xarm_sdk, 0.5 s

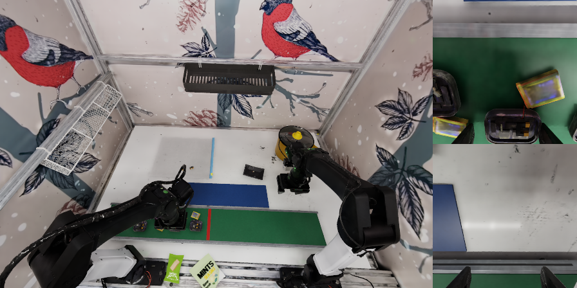R 299 -267 82, 0 0 -100, 0 -100 0, 64. L 152 194 45, -1 1 -100, 1 -100 -1, 62. Camera -82 29 809, 66 2 -75, 4 -100 1
right.set_servo_cartesian([298.9, -267.5, 82.1, -180.0, 0.1, 0.0])
right.set_gripper_position(591)
left.set_servo_cartesian([151.7, 194.5, 44.5, -179.4, 0.5, 0.3])
left.set_gripper_position(577)

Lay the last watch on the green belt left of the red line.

right.set_servo_cartesian([298.9, -267.2, 81.9, -180.0, 0.1, 0.1])
left.set_servo_cartesian([166.9, 189.4, 118.4, -180.2, 0.1, 0.0])
left.set_gripper_position(589)
